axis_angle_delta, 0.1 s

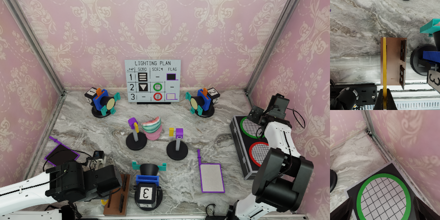R 403 -493 171, 65 -31 -70, -52 -85 -10, 87. L 104 173 169, 34 0 -94, -2 -100 0, 4. Camera -127 -39 879, 63 -1 -77, -1 -100 1

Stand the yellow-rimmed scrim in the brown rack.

right position: -1.2 -1.1 -2.7; rotation: 0.51 0.48 -0.71 4.1; gripper: 8.7
left position: 0.0 0.0 0.0; gripper: 0.0
